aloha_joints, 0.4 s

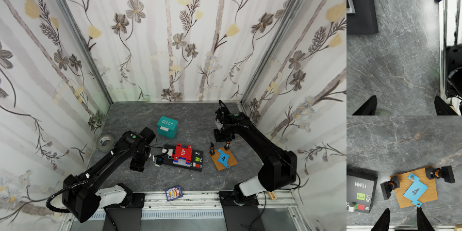R joints 17 86 76 -71 4 12, 282 -234 168, 14 -3 -99, 6 -100 4, 36. L joints -32 70 61 -81 1 69, 153 211 159, -1 2 -100, -98 22 1, 80. Camera -130 52 908, 63 -1 -78, -2 -100 0
[-0.567, 1.226, 1.062, -1.422, 0.011, 1.204, 0.83, 0.288, 1.507, 1.320, -1.243, 0.067, 0.214, 0.38]

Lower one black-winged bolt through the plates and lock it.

[-0.567, 1.226, 1.062, -1.422, 0.011, 1.204, 0.83, 0.317, 1.631, 1.474, -1.380, 0.021, 0.058, 0.38]
